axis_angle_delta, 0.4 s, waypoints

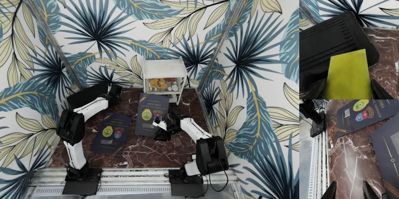R 203 -123 128, -15 79 -60, 88 -18 -45, 43. L 492 220 153, 67 38 -63, 31 -93 -22, 69. Camera -116 -67 895, 63 -1 -78, 2 -100 3

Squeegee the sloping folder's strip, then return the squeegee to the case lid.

right position: 0.4 14.1 1.3; rotation: 0.01 -0.98 0.20 16.5; gripper: 4.8
left position: 3.7 2.1 -4.3; rotation: -0.45 -0.50 0.74 19.3; gripper: 5.4
